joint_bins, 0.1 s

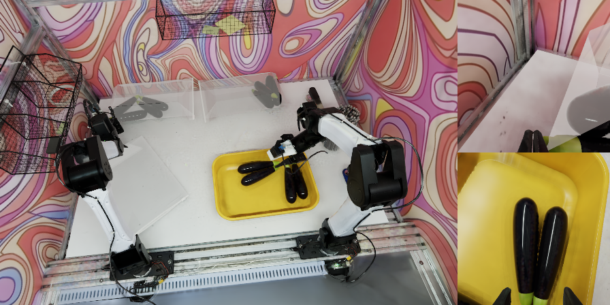R joints 5 96 67 -61 -41 -109, 280 -172 106, -6 65 -75, 93 32 20, 43. L joints 14 130 73 35 -10 -4, 568 485 54, 84 41 -36, 43 -90 -1, 0. Camera -114 14 865, 50 -3 -86, -10 -99 -3

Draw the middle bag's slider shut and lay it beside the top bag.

130 127 130 134 126 142 124 128 128 127 130 129 128 0
